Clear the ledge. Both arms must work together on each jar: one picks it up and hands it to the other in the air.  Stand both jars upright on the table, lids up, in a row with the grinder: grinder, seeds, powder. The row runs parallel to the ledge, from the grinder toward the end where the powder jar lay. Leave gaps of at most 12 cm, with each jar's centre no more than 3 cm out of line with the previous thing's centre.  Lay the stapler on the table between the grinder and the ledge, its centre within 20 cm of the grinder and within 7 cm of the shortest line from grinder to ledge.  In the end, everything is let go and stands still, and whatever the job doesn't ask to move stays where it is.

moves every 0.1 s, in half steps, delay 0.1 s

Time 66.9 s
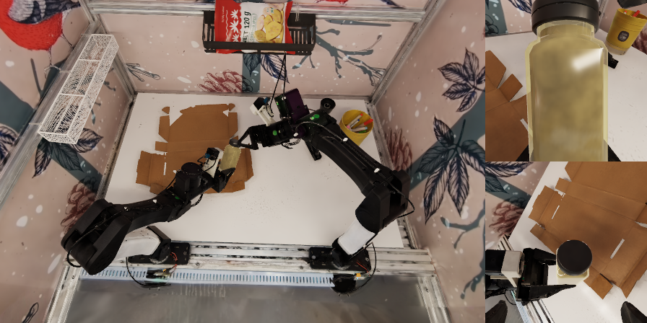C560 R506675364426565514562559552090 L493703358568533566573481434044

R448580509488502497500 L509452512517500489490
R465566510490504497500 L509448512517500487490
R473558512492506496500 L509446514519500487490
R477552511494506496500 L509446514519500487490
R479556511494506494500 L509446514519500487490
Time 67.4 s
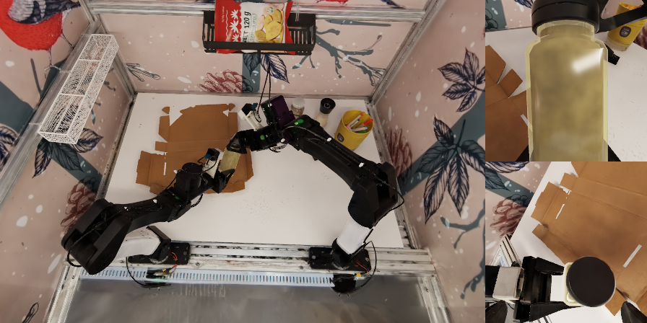C560 R499681364424564511560561552090 L493703358568534566573481434044

R480560509494506492500 L509446514519500487490
R484560509491506490500 L509446512519500487490
R484556507492506492500 L511446511519500487490
R488554507494506492500 L509448512517500487490
R488552505494506492500 L509448512517500487490
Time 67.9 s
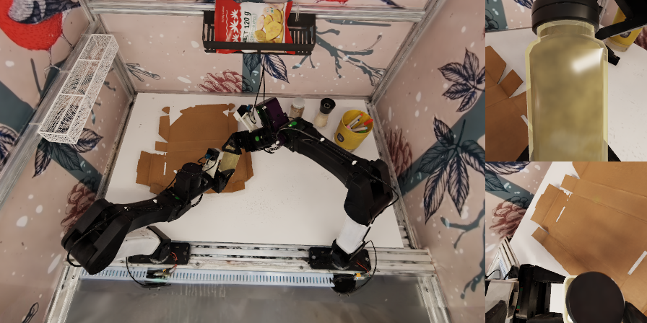C560 R495683365424564512559561552090 L493703358567533566573481435044

R486554503493504490500 L509450512517500487490
R490554503491504490500 L511450511517500487490
R492550500491504490500 L509450512517500489490
R496542502492504492500 L509452512517500489490
R498538504494504492500 L509452510517500489490
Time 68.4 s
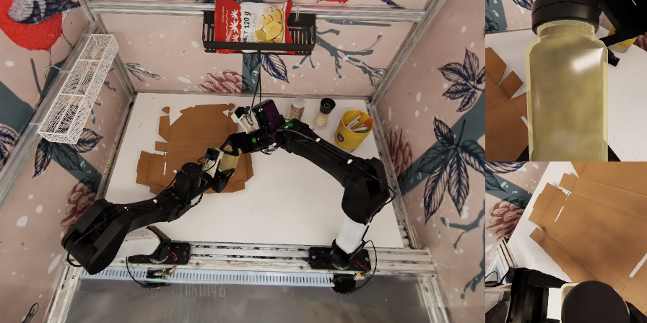C560 R493686365424564512560561552090 L493703358567533566573481435044

R498538504494504492500 L509452510517500489490
R500538504494504492500 L509452512517500489490
R498538504494504492500 L509452512517500489490
R498538504494504492500 L509452510517500489490
R498536504494504492500 L509452510517500489490
R498538504494504492500 L509452510517500489490
R498536504494504492500 L509452510517500489490
R500536504494504492500 L509452512517500489490
R500536504494504492500 L509454510515500489490
R500536504494504492500 L506460508514500491490
R498536504494504492500 L506466508512500491490
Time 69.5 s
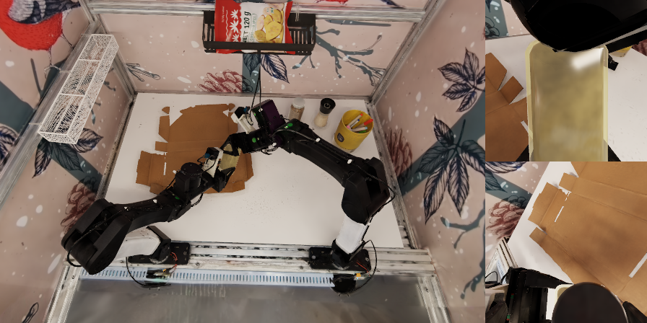C560 R493686365424565511560561552090 L494701359568530567573482434044

R498536504494504492500 L506466508510500493490
R500532504494504494500 L506468506510500493490
R500526502496504494500 L506470506510500493490
R502524502496504496500 L506470506510500493490
R500524502496504496500 L506470506510500493490
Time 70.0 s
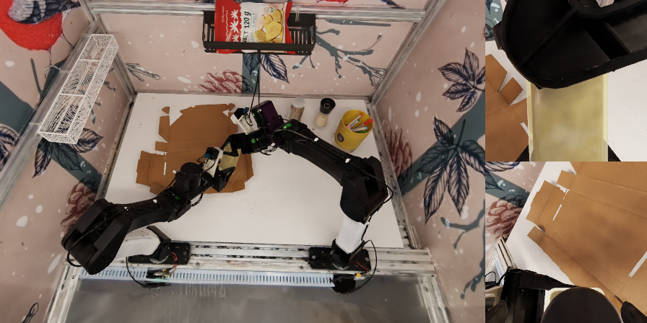C560 R493688365425565511561561551090 L494701359568529567573482434044

R502524502496504494500 L504470508510500493490
R502524502496504494500 L504470506510500493490
R502526500496504494500 L504472506510500493490
R502526500496504494500 L504474506508500494490
R502526500496504494500 L504474506508500496490
